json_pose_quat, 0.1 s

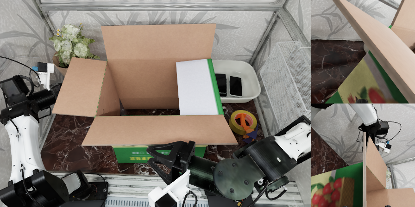R -4 -5 454, 40 89 -20, 44 0 90, 37. L 312 281 346, 67 -71 -21, -55 -67 50, 0. Camera -143 -19 878, 56 1 -83, -3 -100 -3
{"right": {"position": [-0.004, -0.005, 0.454], "rotation": [0.004, 0.313, 0.707, 0.634], "gripper": 0.037}, "left": {"position": [0.312, 0.281, 0.346], "rotation": [0.393, 0.772, -0.105, 0.489], "gripper": 0.000}}

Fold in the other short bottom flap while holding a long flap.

{"right": {"position": [-0.003, -0.006, 0.452], "rotation": [0.010, 0.316, 0.709, 0.631]}, "left": {"position": [0.312, 0.281, 0.347], "rotation": [0.392, 0.772, -0.107, 0.489]}}
